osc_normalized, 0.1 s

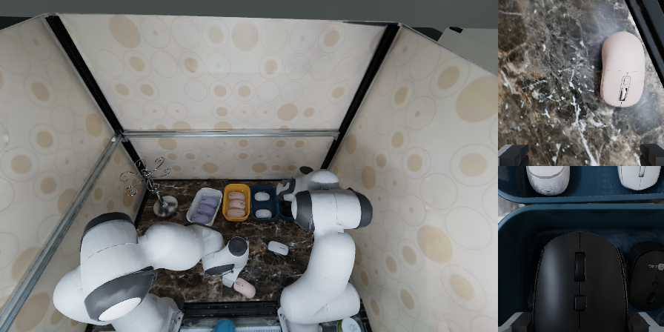R 524 -369 108, 0 1 -100, 100 -5 0, 59. L 177 -28 115, 5 3 -100, -91 42 -3, 78. Camera -91 -49 1128, 66 -4 -75, -3 -100 3

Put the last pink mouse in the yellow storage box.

[0.000, 0.000, 0.000, 0.000, 0.000, 0.000, 0.52, -0.106, -0.034, -0.019, -0.007, 0.009, -0.018, -1.00]
